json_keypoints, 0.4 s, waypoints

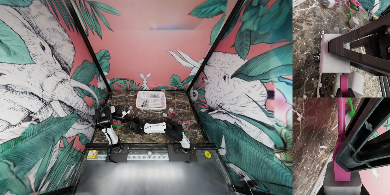R 259 152 104, 86 17 -49, 38 44 81, 34. L 239 209 95, -5 -92 -39, -85 -17 50, 8. Camera -119 63 900, 63 -1 -77, 0 -100 2
{"right": {"points": [155.6, 132.4, 162.5, 248.4, 140.5, 82.2, 268.7, 164.3, 126.2]}, "left": {"points": [244.7, 319.4, 142.1, 226.7, 206.8, 102.2, 250.6, 211.5, 88.1]}}

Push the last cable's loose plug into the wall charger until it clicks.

{"right": {"points": [142.5, 142.9, 161.0, 232.2, 166.3, 82.5, 247.0, 182.7, 113.6]}, "left": {"points": [251.4, 312.1, 148.5, 240.1, 197.3, 113.8, 257.2, 200.4, 103.9]}}
